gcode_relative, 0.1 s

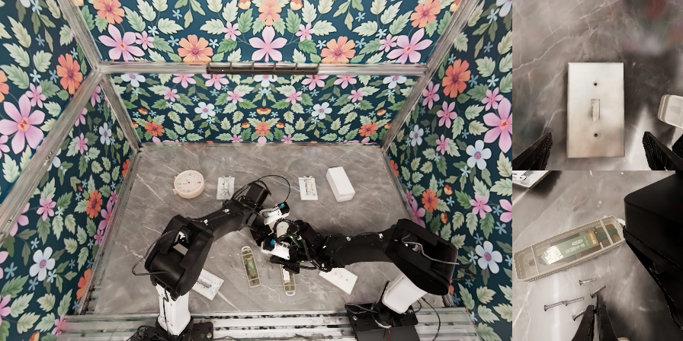R 197 -1 27, 15 65 -75, 97 -23 -1, 5. L 298 6 55, 11 -48 -87, -97 -25 1, 87. Camera -108 106 923, 61 -8 -79, -11 -99 2

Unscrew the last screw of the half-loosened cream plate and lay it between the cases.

T1 G91 G1 X0.0 Y0.0 Z0.0 A0.0 B0.0 C0.0 S16.7
T2 G91 G1 X1.9 Y-1.2 Z-4.4 A0.0 B-0.2 C0.0 S86.4
